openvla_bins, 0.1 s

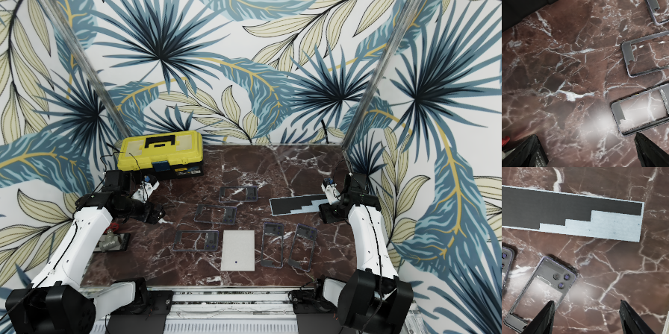R 287 170 810, -5 29 95, 98 -19 11, 60. L -359 157 797, 14 27 95, 94 26 -21, 93. Camera 878, 0 -62 -78

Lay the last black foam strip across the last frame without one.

128 128 128 128 128 127 163 128 128 128 128 128 128 254
